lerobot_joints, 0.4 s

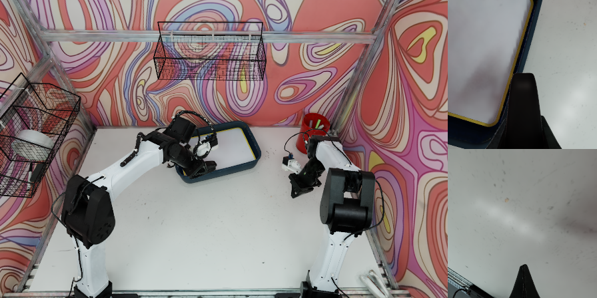R joints -8 114 88 -74 -16 -33, 337 -304 71, -13 29 -95, 37 -87 -31, 0. L joints -31 114 100 -48 13 24, 401 25 147, 27 -42 -87, -84 -54 0, 28. Camera -140 -53 883, 65 0 -76, 0 -100 0
{"right_j1.pos": -7.6, "right_j2.pos": 114.0, "right_j3.pos": 87.9, "right_j4.pos": -73.8, "right_j5.pos": -15.6, "right_j6.pos": -32.7, "right_grip.pos": 0, "left_j1.pos": -30.8, "left_j2.pos": 113.8, "left_j3.pos": 100.1, "left_j4.pos": -48.5, "left_j5.pos": 12.9, "left_j6.pos": 24.2, "left_grip.pos": 29}

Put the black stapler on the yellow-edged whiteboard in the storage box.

{"right_j1.pos": -7.6, "right_j2.pos": 114.0, "right_j3.pos": 87.9, "right_j4.pos": -73.8, "right_j5.pos": -15.6, "right_j6.pos": -32.7, "right_grip.pos": 0, "left_j1.pos": -29.3, "left_j2.pos": 125.3, "left_j3.pos": 114.0, "left_j4.pos": -41.2, "left_j5.pos": 5.8, "left_j6.pos": 11.8, "left_grip.pos": 0}
